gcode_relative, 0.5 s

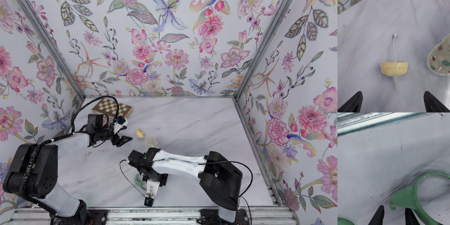R 144 -13 47, -1 -5 -100, 22 97 -5, 27. L 385 163 86, 42 -71 -57, -86 -51 1, 80. Camera -62 -63 798, 64 0 -77, 0 -100 0

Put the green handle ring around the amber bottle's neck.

T1 G91 G1 X-0.1 Y-1.2 Z-14.1 A0.0 B0.0 C0.0 S26.4
T2 G91 G1 X-0.2 Y0.3 Z0.9 A0.0 B-0.1 C0.0 S80.0
